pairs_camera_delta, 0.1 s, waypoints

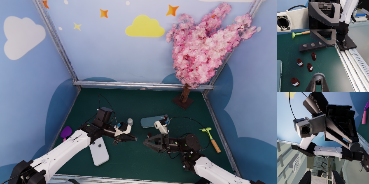R 38 230 580, -99 -11 -6, -12 58 81, 31. L -25 232 635, 94 33 11, -19 74 -64, 10. Camera 860, 0 -68 -73

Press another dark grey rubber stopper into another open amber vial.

R: position x=+0 y=+0 z=+0 rotation rx=+0.3 ry=-0.2 rz=+0.1 grip=+1 | L: position x=+16 y=-16 z=-42 rotation rx=+0.5 ry=+9.4 rz=-1.1 grip=-10
